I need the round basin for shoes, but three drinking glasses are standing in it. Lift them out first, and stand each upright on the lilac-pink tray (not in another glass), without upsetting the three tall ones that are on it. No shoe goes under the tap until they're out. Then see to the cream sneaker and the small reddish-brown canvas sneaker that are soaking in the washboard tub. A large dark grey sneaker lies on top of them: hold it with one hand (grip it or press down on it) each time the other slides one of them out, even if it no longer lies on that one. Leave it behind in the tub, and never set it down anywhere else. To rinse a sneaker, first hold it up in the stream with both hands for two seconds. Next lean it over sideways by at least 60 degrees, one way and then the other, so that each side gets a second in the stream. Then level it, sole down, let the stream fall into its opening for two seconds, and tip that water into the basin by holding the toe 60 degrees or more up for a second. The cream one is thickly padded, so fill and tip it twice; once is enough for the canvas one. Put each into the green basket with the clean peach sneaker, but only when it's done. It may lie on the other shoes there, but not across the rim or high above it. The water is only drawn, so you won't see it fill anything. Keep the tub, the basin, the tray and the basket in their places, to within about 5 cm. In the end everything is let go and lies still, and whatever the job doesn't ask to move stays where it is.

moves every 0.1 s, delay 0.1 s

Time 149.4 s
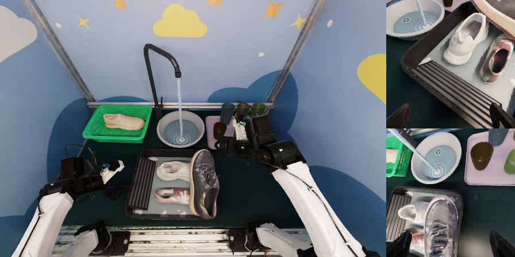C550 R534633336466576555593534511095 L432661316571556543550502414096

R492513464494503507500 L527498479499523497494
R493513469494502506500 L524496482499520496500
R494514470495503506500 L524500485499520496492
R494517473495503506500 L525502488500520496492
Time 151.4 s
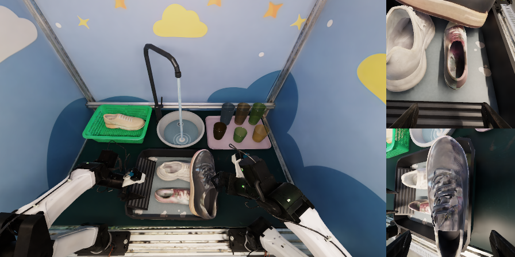C550 R529650309455577545587550501095 L449672310581559500500500400075

R499497504503501501500 L505492496498502496500
R499497504 L505492496498502496500
R499497504 L504495496498501497500
R499498503 L502497496498501498500
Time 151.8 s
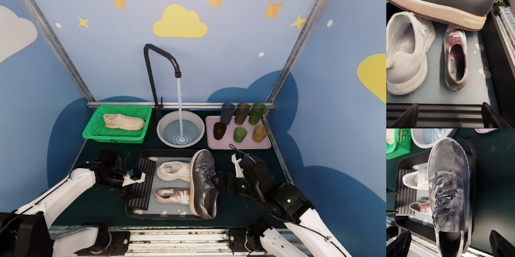C550 R529649309455576546586550502095 L449670310582558500499500400075

L501499497
hold
hold
hold
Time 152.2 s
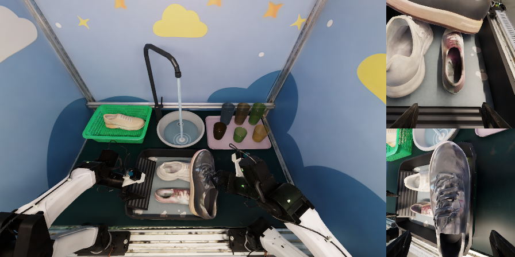C550 R528649310455575547586551502095 L450670309583556498498499400075

hold
R498504500 L504503500
R496507501 L508506500
R492514504500501499500 L517514499
R489519507 L523521498
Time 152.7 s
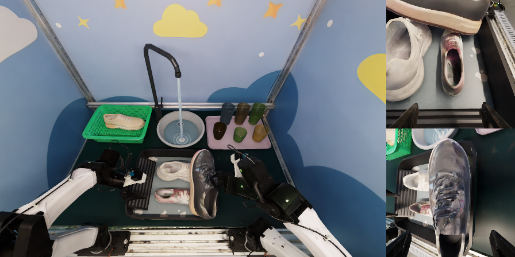C550 R528651310455576547586550502095 L452670308583556497496499400075

R486523509501502499500 L527527497499497500500
R486523512502502499500 L528526502500495500500
R485521513503503499500 L527525507502493501500
R486517514504503500500 L525523511503493501500
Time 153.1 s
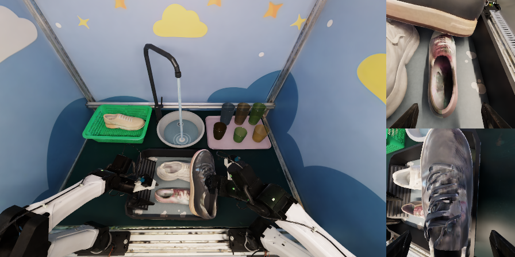C550 R523660311457578545588547503095 L462678304583555491492496400075

R489511512504503501500 L519519513503492502500
R491508512504503501500 L516517513503492501500
R492506510503502501500 L513514512504493501500
R492507509502502501500 L511515510503494501500
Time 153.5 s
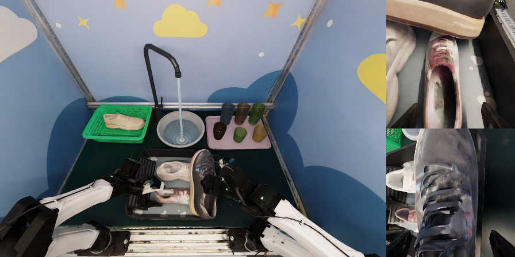C550 R520665313457577548588547503095 L468683304583555493494496400075

R494508507 L509513509503494502500
R495506506 L507512508503494502500
R496504504 L505510507503494502500
R497503504 L504510507503495502500
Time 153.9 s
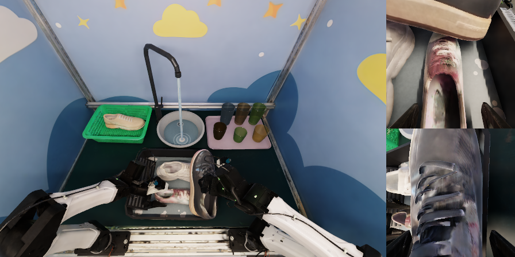C550 R518668314458577547588547502095 L471685305583555493495496400075

R497504504 L504511507502495502500
R497506504501501499500 L504511506502495502500
R497505503 L503510506502495502500
R498503502501500499460 L501508506503495501460
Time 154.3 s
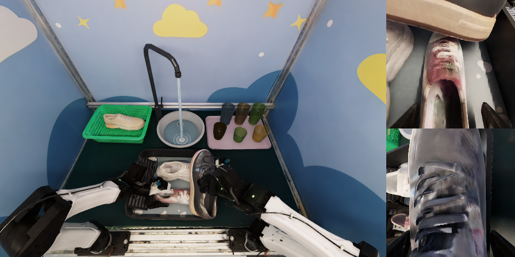C550 R517670315458577548588547502095 L473687305583555494495496400075

R500501503501501500460 L499507506503495501460
R502501502501501499460 L498507504502496501460
R502501503501501499460 L497506502502497501460
R501501503501501499460 L498506502502498501464
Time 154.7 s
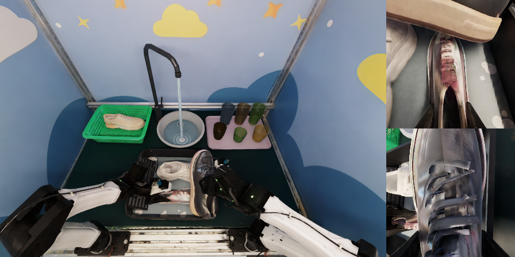C550 R517669315457577548588548502070 L474687306583555496497497400036

R501501503501501499460 L498506501502498502464
R501501503 L498506501502498502464
R501500503 L498505502
R501500503 L498505502
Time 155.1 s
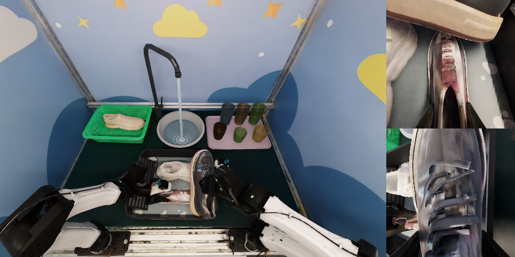C550 R517669315457577548588548502070 L474687306584555497499497400036

R501500503 L498504501
R501499502 L498504501
R501499502 L498504501
R501499502 L498504501
R501500502 L498504501
R501500502 L498503501
R501499502 L498503501
R501499502 L498503501
R501499502 L498503501
R501499502 L498503501
R501499502 L498503501
R501494502 L498503501
R501489502 L498503501
R501477502 L497498501501500503490
R501465502 L496493501501500505490
R501462502 L491483501501500508490
